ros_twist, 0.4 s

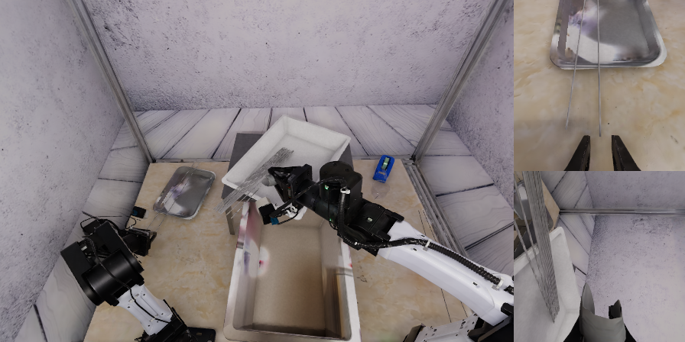R 295 60 384, 64 75 -16, 10 12 99, 21. L 301 483 42, 73 -19 -65, -22 -97 3, 19. Camera -150 43 883, 67 9 -74, 9 -100 -4

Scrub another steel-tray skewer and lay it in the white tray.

right_twist: {linear: {x: 0.000, y: 0.000, z: 0.000}, angular: {x: 0.00, y: 0.00, z: 0.00}}
right_gripper: {position: 0.018}
left_twist: {linear: {x: 0.019, y: 0.000, z: -0.020}, angular: {x: 0.00, y: -0.01, z: 0.02}}
left_gripper: {position: 0.020}
